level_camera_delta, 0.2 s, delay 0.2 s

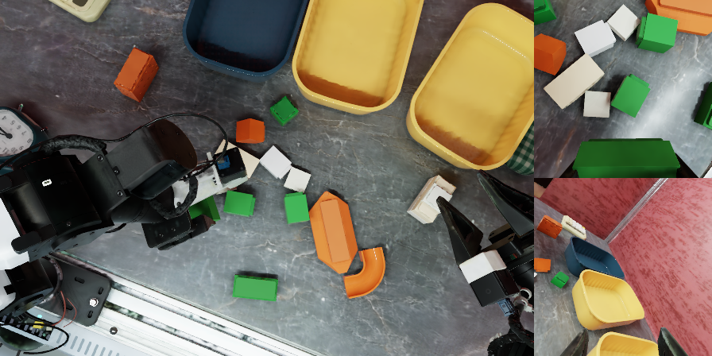R 237 548 64, -62 0 79, 56 -70 44, 50. L -80 651 65, 44 90 5, 34 -11 -93, 63. Camera 743, 2 99 15, 100 -2 0

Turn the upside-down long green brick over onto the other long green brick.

R454499494500484500499 L563434480463492425460
